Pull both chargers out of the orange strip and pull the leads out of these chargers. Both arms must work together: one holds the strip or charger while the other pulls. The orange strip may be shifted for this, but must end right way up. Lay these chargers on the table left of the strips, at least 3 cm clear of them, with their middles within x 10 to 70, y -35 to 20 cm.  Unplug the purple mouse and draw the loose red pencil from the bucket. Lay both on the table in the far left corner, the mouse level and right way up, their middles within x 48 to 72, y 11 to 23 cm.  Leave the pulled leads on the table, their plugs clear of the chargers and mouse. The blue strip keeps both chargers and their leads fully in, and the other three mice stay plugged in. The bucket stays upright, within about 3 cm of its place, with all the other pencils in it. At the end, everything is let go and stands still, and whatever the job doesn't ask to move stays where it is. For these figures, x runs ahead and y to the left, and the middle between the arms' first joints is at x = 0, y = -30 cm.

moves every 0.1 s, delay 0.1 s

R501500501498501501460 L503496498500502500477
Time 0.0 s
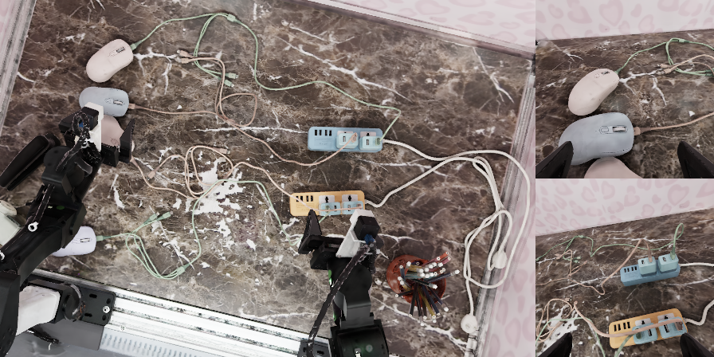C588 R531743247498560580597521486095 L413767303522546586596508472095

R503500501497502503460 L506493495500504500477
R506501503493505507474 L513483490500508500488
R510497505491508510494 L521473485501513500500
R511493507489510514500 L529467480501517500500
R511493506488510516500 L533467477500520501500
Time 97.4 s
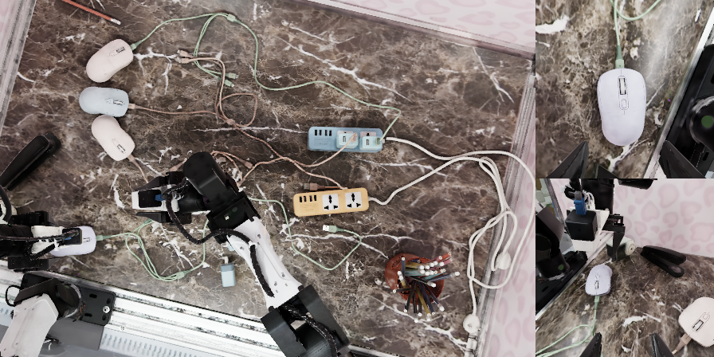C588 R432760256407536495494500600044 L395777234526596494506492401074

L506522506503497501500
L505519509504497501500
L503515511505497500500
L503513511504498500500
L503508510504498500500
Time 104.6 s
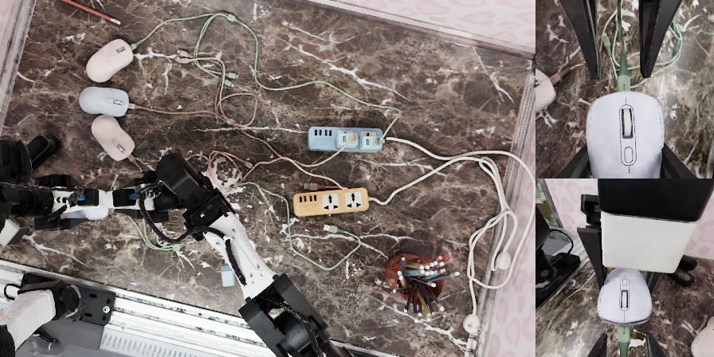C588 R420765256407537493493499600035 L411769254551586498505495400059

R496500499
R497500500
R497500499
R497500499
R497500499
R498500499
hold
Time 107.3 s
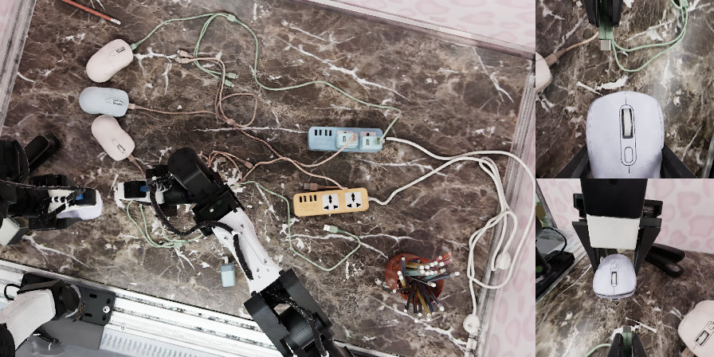C588 R426766261407537498498501600010 L406772254543590498506494400059

R507483494 L482488523497487506490
R503486489502501500491 L485483531497481505490
R502489488502503499491 L487481533496477505490
R501488489502504499491 L489485525495479504490
R498487491502507499491 L488487527494478504490
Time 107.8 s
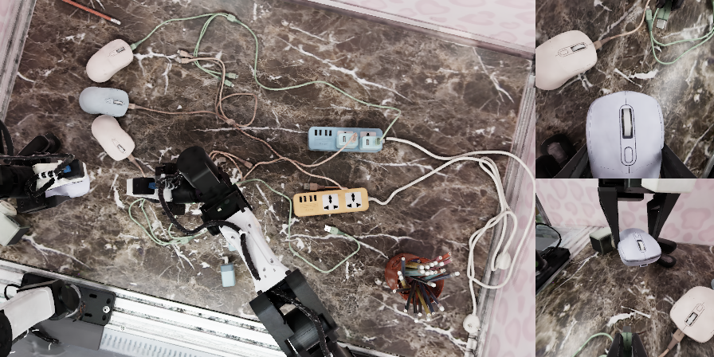C588 R429768261408539500501502600010 L401766267539592505522496403059

R497488492502509498491 L488489529494476503490
R498488494502509498491 L489492525495479503490
R497489494502510498491 L487495529496477504490
R498490494502511498491 L485499533495476504490
R500489495502510499491 L485501530496479504490
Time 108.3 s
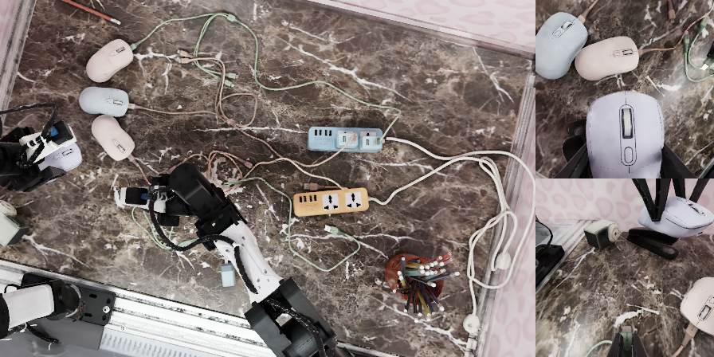C588 R427771257411545509511503599010 L396761282535593511548492413059

R499489495502510498491 L483505533497478504490
R498490495502512498491 L481506536498476505490
R499489496502510499491 L482506533499480505490
R498490494502511498491 L481506539500478505490
R498491495502512498491 L480506541500476505490
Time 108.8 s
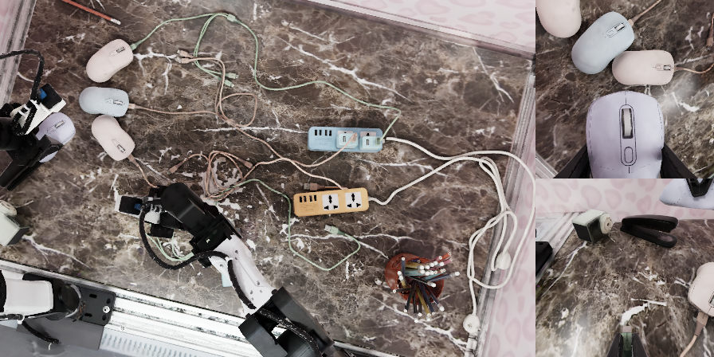C588 R425775253415550518522503597010 L391763294531594513567488427059

R500489496502510499491 L481505537500479505490
R499489495502511499491 L480506540500478506490
R499490495502512498491 L479506541500476506490
R500488496502510499491 L480505537500479506490
R499489496502511499491 L479506539500478505490
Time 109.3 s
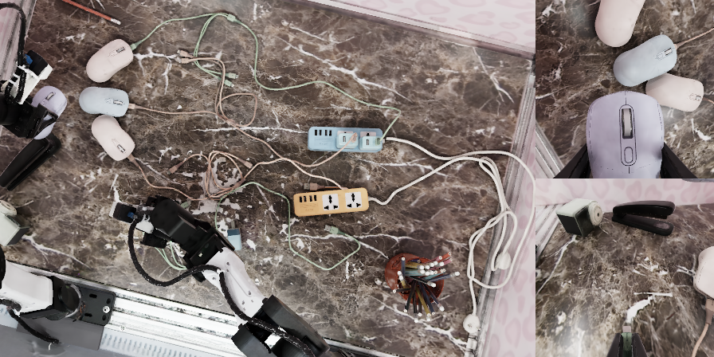C588 R423779250421555527533502594010 L384765309525595518584488447059

R500491497502512498491 L479507541500476505490
R501490498502511499491 L481506536500479505490
R500492498501511499491 L482511537500479506490
R501494499501511498491 L484514539500480506490
R501494500501511498491 L485514538500482506490
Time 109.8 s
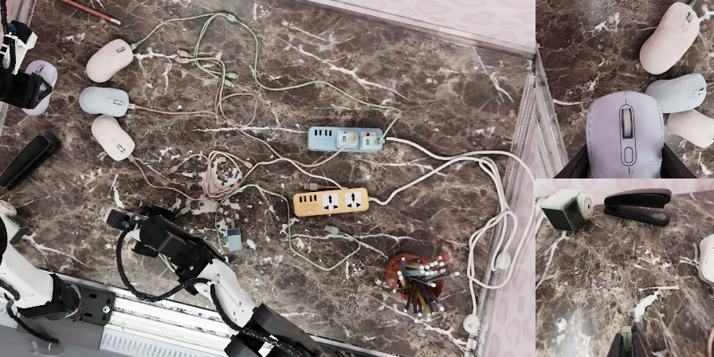C588 R422781248427559536544500590010 L378768322518596521594489468059

R501498500501510498491 L486521537500483505490
R501501501500510497491 L488526536500484505490
R502504502499510497491 L488529538500485505490
R502504502499508497491 L490522530501489505490
R501505503499508497491 L490521526502491505490
